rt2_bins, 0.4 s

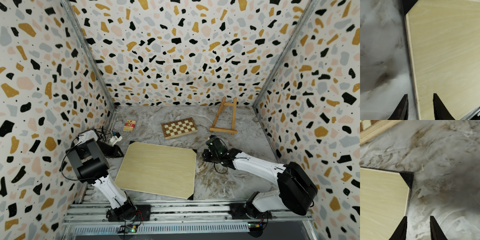R 279 -100 75, 48 26 -84, 0 -95 -30, 30. L 294 410 53, 9 -45 -89, -21 -88 43, 31. Camera -117 75 888, 63 -3 -77, -2 -100 2

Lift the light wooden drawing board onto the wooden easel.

0 111 146 120 139 149 131 175 128 128 128 128 128 128 174
